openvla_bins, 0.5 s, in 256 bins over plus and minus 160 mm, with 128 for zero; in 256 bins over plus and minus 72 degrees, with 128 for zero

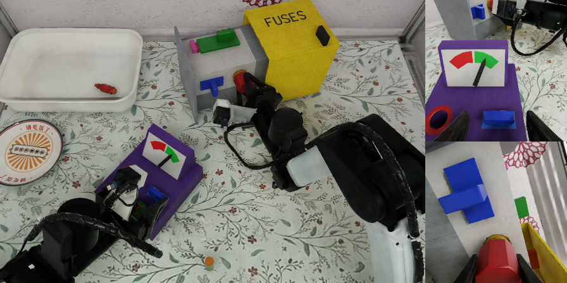R 75 -133 764, -39 -82 42, 29 -55 -78, 38. L -123 102 638, 53 -42 74, 81 51 -29, 61. Camera 708, 0 -49 -87

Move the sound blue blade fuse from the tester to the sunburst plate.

127 128 129 117 97 145 0 131 128 141 126 126 128 135
